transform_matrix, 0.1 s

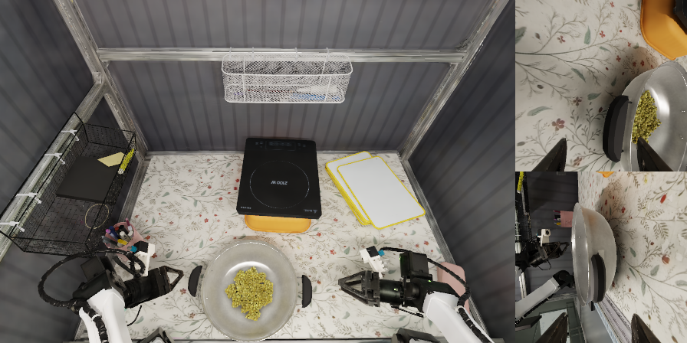R 162 -174 108, 23 91 -33, -1 -34 -94, 49. L 183 308 117, 48 -50 -72, 8 -79 61, 56. Camera -43 62 878, 62 0 -78, 0 -100 -1
right matrix: 0.972 -0.007 0.235 0.162 -0.223 -0.342 0.913 -0.174 0.073 -0.940 -0.334 0.108; gripper: 0.049
left matrix: 0.874 0.083 0.479 0.183 0.351 -0.789 -0.504 0.308 0.336 0.609 -0.719 0.117; gripper: 0.056

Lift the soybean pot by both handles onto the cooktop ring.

right matrix: 0.966 -0.049 0.254 0.178 -0.255 -0.342 0.904 -0.160 0.043 -0.938 -0.343 0.096; gripper: 0.050
left matrix: 0.820 0.061 0.569 0.184 0.478 -0.621 -0.621 0.310 0.316 0.781 -0.538 0.114; gripper: 0.055
